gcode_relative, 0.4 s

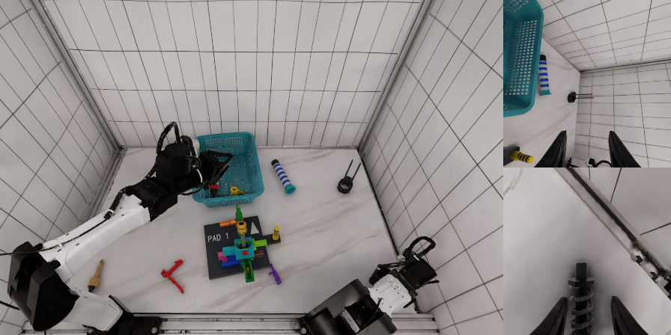R 132 -490 30, 37 -34 -87, -65 -76 2, 42. L 378 10 321, 69 -66 -31, 5 -38 93, 38. Camera -123 -60 886, 65 0 -76, 0 -100 0

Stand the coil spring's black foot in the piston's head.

T1 G91 G1 X1.2 Y-1.0 Z-3.5 A0.0 B0.0 C0.0 S43.1
T2 G91 G1 X0.0 Y0.0 Z0.0 A0.0 B0.0 C0.0 S37.5
